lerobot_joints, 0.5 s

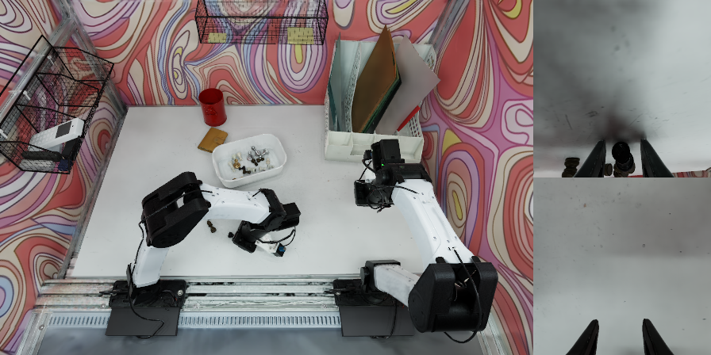R joints 1 61 49 -58 0 1, 228 -299 136, 33 0 -94, 0 -100 0, 37. L joints -67 118 75 -65 -17 44, 159 57 15, 14 39 -91, -92 38 3, 32. Camera -196 -28 879, 56 1 -83, 0 -100 -1
{"right_j1.pos": 1.4, "right_j2.pos": 61.5, "right_j3.pos": 48.7, "right_j4.pos": -57.8, "right_j5.pos": 0.3, "right_j6.pos": 0.7, "right_grip.pos": 41, "left_j1.pos": -66.7, "left_j2.pos": 117.8, "left_j3.pos": 74.8, "left_j4.pos": -65.0, "left_j5.pos": -16.8, "left_j6.pos": 44.5, "left_grip.pos": 36}

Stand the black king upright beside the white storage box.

{"right_j1.pos": 1.4, "right_j2.pos": 61.5, "right_j3.pos": 48.7, "right_j4.pos": -57.8, "right_j5.pos": 0.3, "right_j6.pos": 0.7, "right_grip.pos": 41, "left_j1.pos": -66.5, "left_j2.pos": 119.0, "left_j3.pos": 75.7, "left_j4.pos": -66.4, "left_j5.pos": -19.1, "left_j6.pos": 43.3, "left_grip.pos": 37}
